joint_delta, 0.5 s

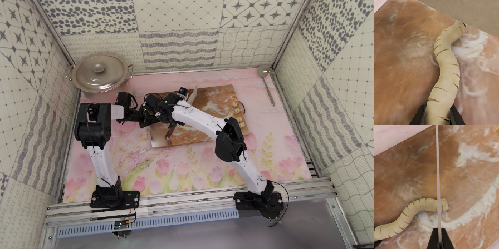R joints 56 134 129 -79 41 78, 352 33 135, 57 -29 -76, -42 -91 3, 3. L joints -1 116 60 -11 57 62, 389 155 34, 21 -85 -48, -97 -25 1, 25. Camera -185 20 944, 51 -1 -86, 1 -100 2

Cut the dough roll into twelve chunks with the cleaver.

R503495492509499501497 L500500500500500500499
